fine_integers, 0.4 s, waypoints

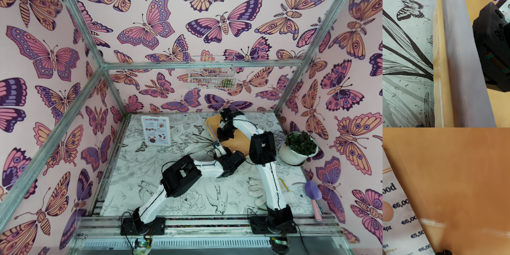R 483 -121 17, 4 23 -97, 1 -97 -23, 0. L 379 -103 67, 90 3 -43, 24 -86 44, 46. Camera -118 68 880, 64 1 -77, -1 -100 -1
48252,-12063,1664,-29053,-21,-561,0,37914,-10261,6687,23714,6652,15054,4629

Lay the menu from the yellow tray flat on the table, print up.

48179,-12315,1864,-29062,0,-615,0,38319,-9664,9887,23148,7041,15334,3804
